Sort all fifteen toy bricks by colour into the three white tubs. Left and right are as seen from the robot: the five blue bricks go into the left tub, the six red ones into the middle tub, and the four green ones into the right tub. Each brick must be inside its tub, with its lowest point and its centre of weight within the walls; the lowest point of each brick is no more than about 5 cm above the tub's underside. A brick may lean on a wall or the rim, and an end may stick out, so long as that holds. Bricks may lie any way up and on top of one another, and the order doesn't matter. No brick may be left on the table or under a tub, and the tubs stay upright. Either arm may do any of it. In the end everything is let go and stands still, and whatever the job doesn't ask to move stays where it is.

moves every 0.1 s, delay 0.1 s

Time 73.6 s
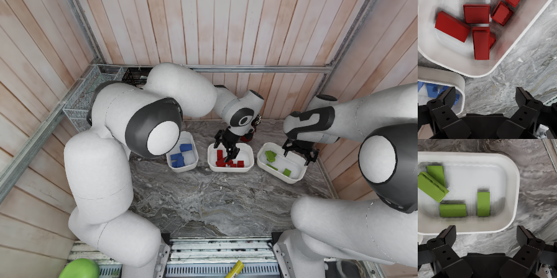C551 R603683366499599486581492441085e584551281 L514683373462590479549500413085e462564316

hold
hold
hold
hold
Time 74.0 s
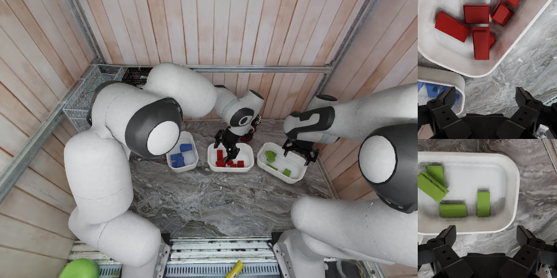C551 R603683366499599486581492441085e584551281 L514683373462590478549500413085e462564316

hold
hold
hold
hold
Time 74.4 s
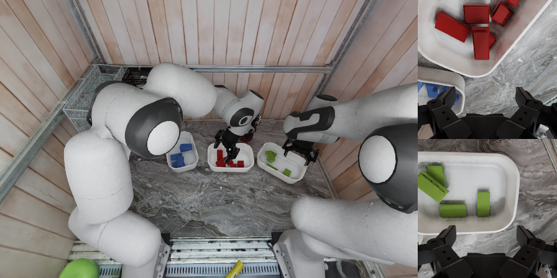C551 R603683366499599486581492441085e584551281 L514683373462590478550500413085e462564316

done
